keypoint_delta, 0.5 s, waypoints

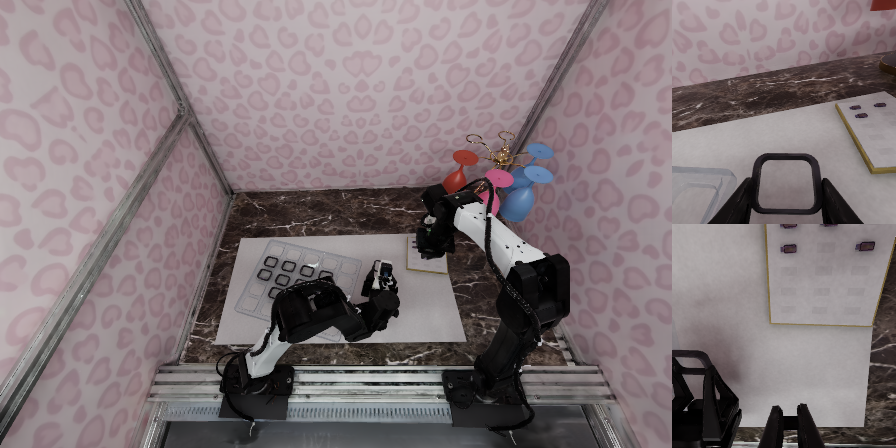R 235 746 439, -11 99 3, 98 11 -15, 12. L 103 818 430, 17 19 97, 98 10 -19, 47. Camera 887, -4 79 61, 100 5 0

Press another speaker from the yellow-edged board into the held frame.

R433499525518502484494498486 L504496521460453513546461496
